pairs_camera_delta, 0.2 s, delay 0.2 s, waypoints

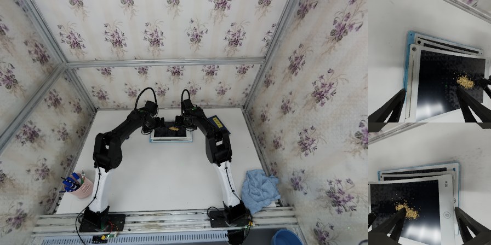R -2 21 1056, -25 29 92, 96 17 21, 90. L -173 34 1033, 19 29 94, 95 -29 -10, 90. Camera 894, 1 -63 -77

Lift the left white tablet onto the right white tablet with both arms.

R: position x=-19 y=-13 z=-5 rotation rx=+2.4 ry=-6.0 rz=-0.3 | L: position x=+26 y=-19 z=+8 rotation rx=+4.2 ry=+3.0 rz=-0.7
